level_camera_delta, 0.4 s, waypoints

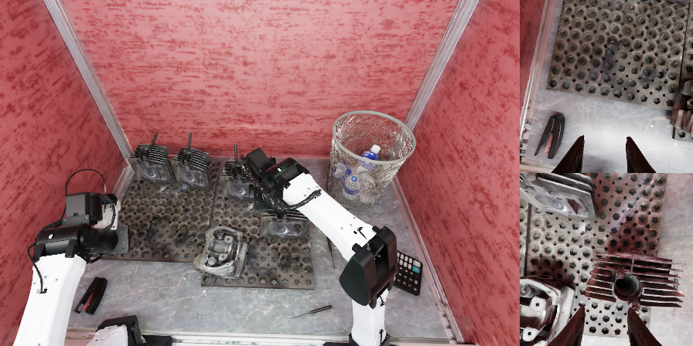R 33 670 480, 0 92 40, 100 -3 6, 36. L -373 676 365, -6 87 48, 99 0 12, 36. Camera 882, 0 74 67, 100 0 0

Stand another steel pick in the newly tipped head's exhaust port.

R578482447480502500501 L500500500500500500501
